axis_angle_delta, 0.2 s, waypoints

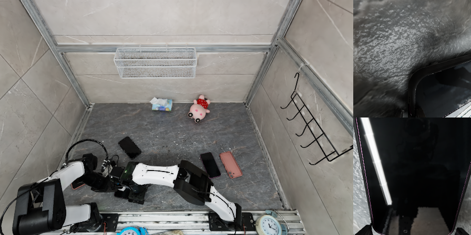R 121 106 27, -1 -2 -100, 99 -17 -1, 72. L 140 251 17, -9 -49 -87, -14 -86 50, 13. Camera -117 -57 888, 64 -1 -77, -1 -100 0

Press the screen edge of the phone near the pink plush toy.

right position: 0.0 0.0 -0.7; rotation: 0.88 -0.27 -0.40 0.5; gripper: 7.1
left position: -0.7 0.5 -1.3; rotation: 0.85 0.24 -0.48 3.1; gripper: 1.3
